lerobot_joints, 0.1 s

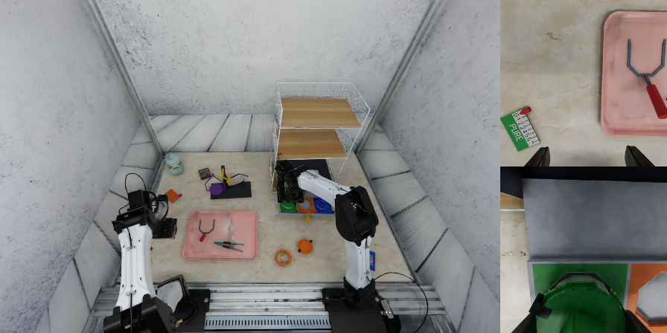R joints 29 118 92 -56 7 30, 384 -121 58, 18 -3 -98, -3 -100 3, 64. L joints 22 59 56 -69 7 20, 198 365 156, 32 0 -95, 1 -100 0, 57. Camera -135 56 890, 66 0 -75, -1 -100 0
{"right_j1.pos": 28.7, "right_j2.pos": 117.6, "right_j3.pos": 91.9, "right_j4.pos": -55.8, "right_j5.pos": 6.8, "right_j6.pos": 29.5, "right_grip.pos": 69, "left_j1.pos": 21.9, "left_j2.pos": 59.1, "left_j3.pos": 55.7, "left_j4.pos": -69.0, "left_j5.pos": 6.7, "left_j6.pos": 20.1, "left_grip.pos": 62}

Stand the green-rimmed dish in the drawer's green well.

{"right_j1.pos": 28.7, "right_j2.pos": 118.5, "right_j3.pos": 92.6, "right_j4.pos": -56.1, "right_j5.pos": 6.6, "right_j6.pos": 29.7, "right_grip.pos": 57, "left_j1.pos": 21.9, "left_j2.pos": 59.1, "left_j3.pos": 55.7, "left_j4.pos": -69.0, "left_j5.pos": 6.7, "left_j6.pos": 20.1, "left_grip.pos": 61}
